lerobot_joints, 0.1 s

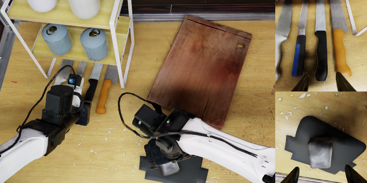R joints 53 99 69 -60 1 35, 179 -60 68, -1 -2 -100, 31 -95 1, 76. L joints -17 82 33 3 -4 -4, 346 215 62, 68 -13 -73, -18 -98 0, 43. Camera -3 -5 855, 44 5 -90, 3 -100 -4
{"right_j1.pos": 53.5, "right_j2.pos": 99.3, "right_j3.pos": 69.2, "right_j4.pos": -59.9, "right_j5.pos": 0.8, "right_j6.pos": 34.9, "right_grip.pos": 88, "left_j1.pos": -17.0, "left_j2.pos": 81.8, "left_j3.pos": 33.3, "left_j4.pos": 3.1, "left_j5.pos": -4.0, "left_j6.pos": -4.1, "left_grip.pos": 50}

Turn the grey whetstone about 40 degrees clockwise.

{"right_j1.pos": 53.9, "right_j2.pos": 100.8, "right_j3.pos": 65.8, "right_j4.pos": -55.1, "right_j5.pos": 0.8, "right_j6.pos": 35.3, "right_grip.pos": 87, "left_j1.pos": -17.0, "left_j2.pos": 81.8, "left_j3.pos": 33.3, "left_j4.pos": 3.1, "left_j5.pos": -4.0, "left_j6.pos": -4.1, "left_grip.pos": 50}
